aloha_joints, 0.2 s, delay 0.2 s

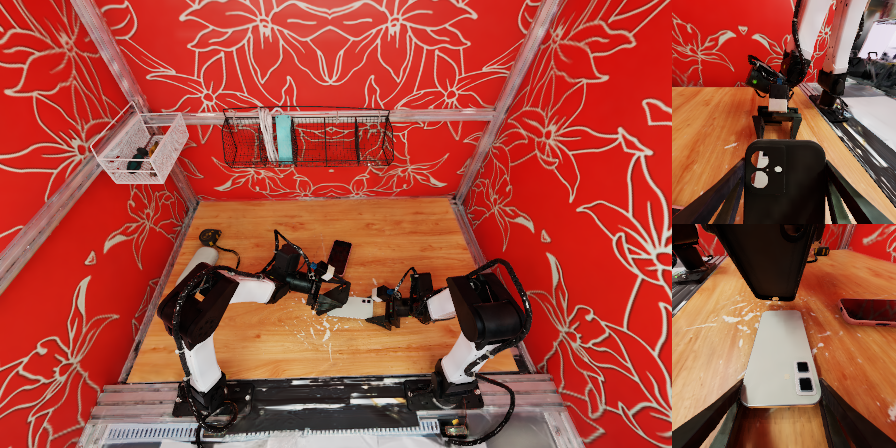R joints 6 98 22 16 -61 -56, 236 -133 17, 16 89 -42, 98 -18 0, 71. L joints -32 107 47 28 68 26, 243 -35 117, -22 -96 -19, -97 22 5, 74. Camera -131 -14 866, 65 -1 -76, -2 -100 0
[-0.564, 1.870, 0.826, 0.492, 1.187, 0.449, 0.79, 0.101, 1.708, 0.381, 0.274, -1.061, -0.984, 0.76]

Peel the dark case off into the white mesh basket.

[-0.547, 1.834, 0.829, 0.489, 1.164, 0.469, 0.35, 0.101, 1.709, 0.381, 0.274, -1.061, -0.984, 0.32]
